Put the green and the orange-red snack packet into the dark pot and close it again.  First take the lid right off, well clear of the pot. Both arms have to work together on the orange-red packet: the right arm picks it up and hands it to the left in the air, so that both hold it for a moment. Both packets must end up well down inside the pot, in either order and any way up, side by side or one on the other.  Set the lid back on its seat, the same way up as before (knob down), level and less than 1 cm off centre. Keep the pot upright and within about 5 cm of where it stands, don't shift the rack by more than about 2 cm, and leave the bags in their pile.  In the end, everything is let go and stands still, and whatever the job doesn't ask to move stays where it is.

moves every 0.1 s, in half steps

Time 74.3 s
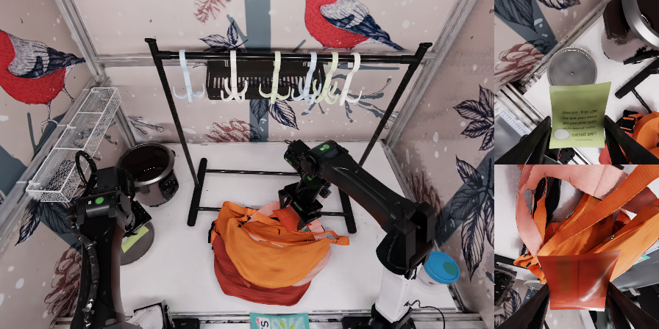C550 R531679347471594482554501416072 L417672336472592528570499571070

R453506499491510504500 L498478582510542508490
R471508497491508504500 L497478590512544508490
R489508498492506502500 L497474598512548508490
R496508499492504502500 L496474593512542508490
R496508499494502501500 L493476599512544508490
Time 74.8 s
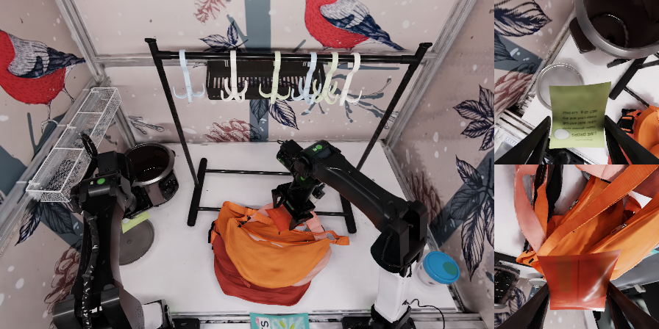C550 R526679347470594482552500414072 L417671349478592533585501553070

R496508499494502501500 L493476601512548510490
R496508501494502499500 L493474591514542508490
R498508500 L494476595514544509490
R500504500 L495476599512548508490
L493476591512540508490
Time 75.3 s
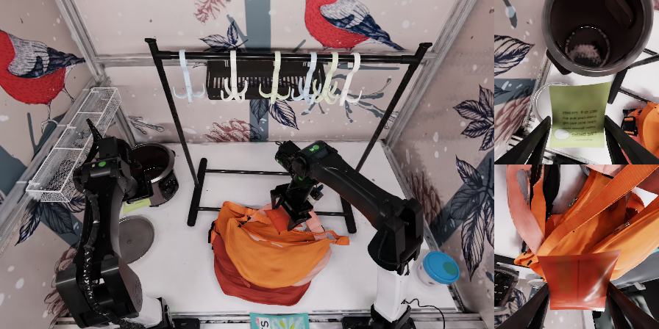C550 R525681347469593480551498414072 L416670362484591538595503531070

R502498498 L492480597512542508490
R502498498 L492482597512544508490
R502498498 L491480589511538506490
R504498497 L487486592511532506490
L486488596511528504490
